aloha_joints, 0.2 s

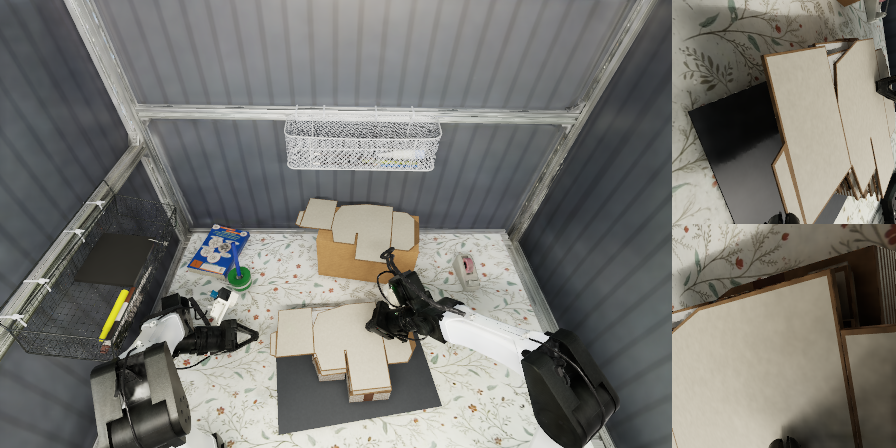R joints 34 103 65 -17 -19 51, 330 -8 92, 24 58 -78, -10 -78 -62, 0. L joints 26 91 49 -50 58 25, 280 284 112, 35 -77 -53, -16 -61 78, 0. Camera -84 62 902, 69 3 -72, 4 -100 0
[0.456, 1.583, 0.859, -0.867, 1.011, 0.443, 0.00, 0.590, 1.802, 1.135, -0.302, -0.332, 0.888, 0.00]

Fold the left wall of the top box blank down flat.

[0.481, 1.719, 0.875, -0.865, 1.038, 0.667, 0.00, 0.590, 1.812, 1.136, -0.323, -0.325, 0.894, 0.00]
